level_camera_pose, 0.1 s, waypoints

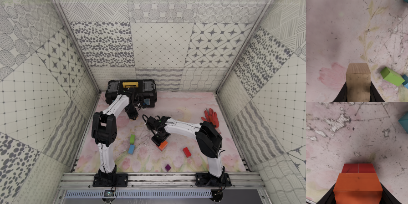R 52 847 341, -2 100 1, 71 0 71, 59. L -137 791 498, 9 100 2, 48 -2 -88, 29. Camera 903, 0 78 63, 100 -1 0
R513712335498600501571500571059 L466698375509600502548498412029

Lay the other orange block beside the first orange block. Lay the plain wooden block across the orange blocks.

R513712335499600500570500572048 L465698375508600503548499412019
